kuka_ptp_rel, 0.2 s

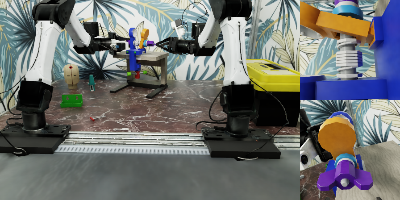R joints 11 110 63 47 -56 13, 460 -78 234, 40 92 0, 89 -39 -24, 43. L joints -10 119 76 46 49 90, 520 78 240, 50 -87 2, 2 0 -100, 26. Camera -658 -73 354, 95 4 -32, 4 -100 0

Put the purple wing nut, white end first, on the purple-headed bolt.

R: PTP_REL {A1 -0.01, A2 0.02, A3 0.00, A4 0.04, A5 -0.07, A6 -21.27}
R: GRIP(43.7)
L: GRIP(15.1)
